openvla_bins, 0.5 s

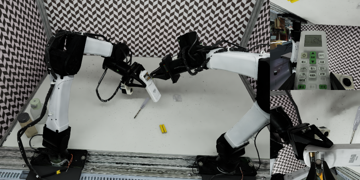R 78 -64 835, -77 23 60, 48 83 29, 9. L 47 -35 858, 86 48 -16, 43 -52 74, 53. Camera 707, 0 -75 -66

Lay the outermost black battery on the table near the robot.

129 128 125 128 127 125 20 129 128 128 127 128 129 33
